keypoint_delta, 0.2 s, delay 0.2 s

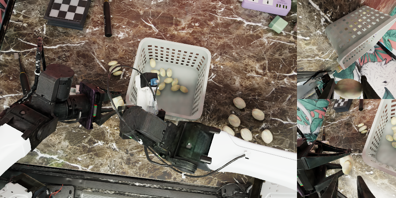R -58 689 210, -51 64 57, 84 51 17, 29. L -92 722 241, 74 61 29, 19 -61 77, 40. Camera 883, -1 94 33, 100 1 0

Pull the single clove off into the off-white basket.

R488513507507501509500495507 L500500500492525469508475531
